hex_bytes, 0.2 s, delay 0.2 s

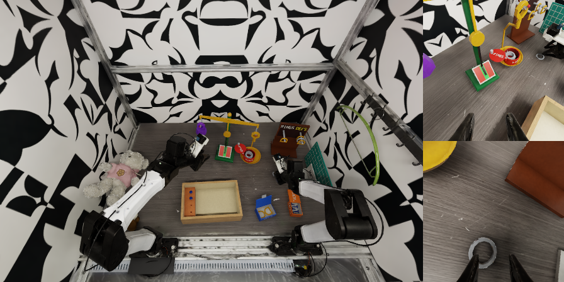R 369 856 473, 2 74 68, 91 -29 29, 30. L -30 664 452, 64 51 57, 67 -1 -74, 32. Camera 903, 0 78 62, 100 0 0

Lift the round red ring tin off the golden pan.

8A97388048BB96A82A289800800800800800800A58
